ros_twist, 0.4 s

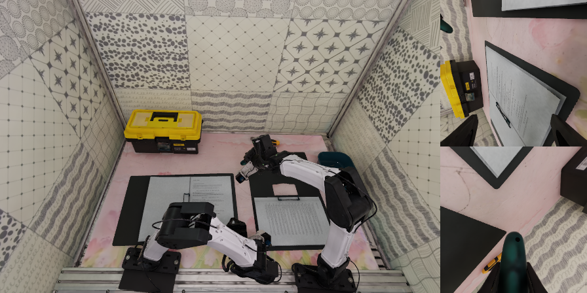R 410 -29 132, 59 32 -74, 37 71 60, 26. L 115 20 77, 81 16 -56, -54 -14 -83, 81. Camera -208 67 902, 66 4 -75, 8 -100 3

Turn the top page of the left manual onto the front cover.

right_twist: {linear: {x: 0.000, y: 0.000, z: 0.000}, angular: {x: 0.00, y: 0.00, z: 0.00}}
right_gripper: {position: 0.000}
left_twist: {linear: {x: -0.001, y: 0.000, z: 0.001}, angular: {x: 0.00, y: 0.00, z: 0.00}}
left_gripper: {position: 0.082}
